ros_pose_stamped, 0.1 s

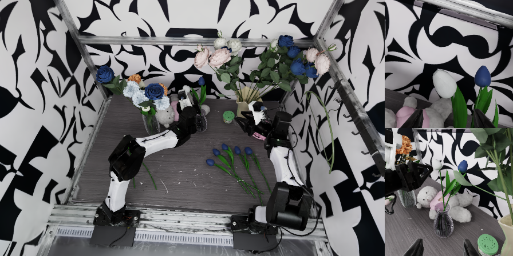R 391 -225 293, 66 73 -18, 74 -67 -1, 38. L 508 11 275, 99 10 -1, 10 -96 27, 49. Camera -164 -40 997, 56 3 -83, 5 -100 0
right_pose: {position: {x: 0.3907, y: -0.2254, z: 0.2928}, orientation: {x: -0.704, y: -0.310, z: -0.583, w: 0.262}}
right_gripper: {position: 0.0382}
left_pose: {position: {x: 0.5078, y: 0.0115, z: 0.2749}, orientation: {x: 0.697, y: 0.134, z: 0.702, w: 0.062}}
left_gripper: {position: 0.0490}

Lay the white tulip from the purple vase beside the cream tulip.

right_pose: {position: {x: 0.3907, y: -0.2253, z: 0.2914}, orientation: {x: -0.706, y: -0.309, z: -0.581, w: 0.261}}
right_gripper: {position: 0.0385}
left_pose: {position: {x: 0.5446, y: 0.0180, z: 0.2689}, orientation: {x: 0.705, y: 0.128, z: 0.695, w: 0.054}}
left_gripper: {position: 0.0496}
